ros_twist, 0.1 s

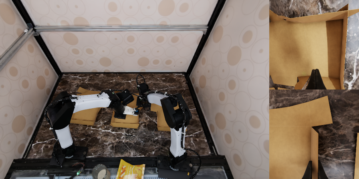R 379 -93 20, 35 14 -93, 2 -99 -14, 10. L 249 19 73, 15 -18 -97, -98 5 -17, 0. Camera -177 -82 887, 62 5 -78, 10 -100 1

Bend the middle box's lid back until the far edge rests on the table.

right_twist: {linear: {x: -0.008, y: 0.041, z: 0.048}, angular: {x: -0.17, y: 0.03, z: -0.03}}
right_gripper: {position: 0.000}
left_twist: {linear: {x: 0.010, y: -0.014, z: -0.097}, angular: {x: 0.02, y: -0.03, z: -0.03}}
left_gripper: {position: 0.000}
